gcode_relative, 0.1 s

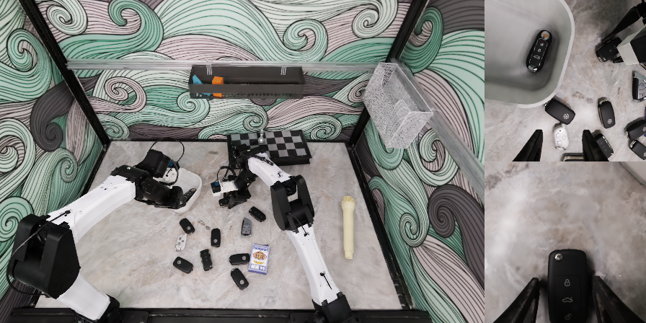R 415 -9 15, -22 51 -83, 93 36 -3, 49. L 334 151 129, 26 -29 -92, -22 -94 24, 38. Camera -127 -63 887, 65 0 -76, 1 -100 0

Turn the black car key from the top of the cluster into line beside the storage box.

T1 G91 G1 X0.0 Y0.0 Z0.0 A0.0 B0.0 C0.0 S48.1
T2 G91 G1 X-14.4 Y-2.0 Z-5.8 A0.3 B2.8 C6.1 S38.2
